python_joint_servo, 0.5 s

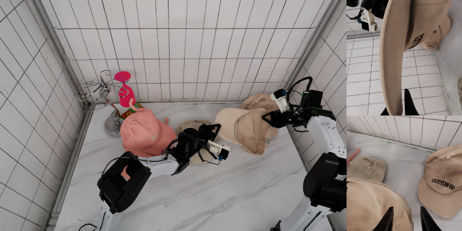R joints -19 106 92 -42 -35 -29, 470 -359 210, 62 40 -67, 43 -89 -14, 37. L joints -46 116 69 44 3 95, 405 -125 219, 65 -76 -5, 4 10 -99, 7. Camera -96 61 903, 64 0 -77, -1 -100 0
right.servo_j([-0.333, 1.844, 1.611, -0.727, -0.615, -0.513])
right.gripper.move(0.037)
left.servo_j([-0.801, 2.018, 1.213, 0.761, 0.051, 1.666])
left.gripper.move(0.007)

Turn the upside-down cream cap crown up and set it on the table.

right.servo_j([-0.432, 1.767, 1.673, -0.925, -0.663, -0.610])
right.gripper.move(0.038)
left.servo_j([-0.805, 1.942, 1.137, 0.752, 0.073, 1.667])
left.gripper.move(0.000)
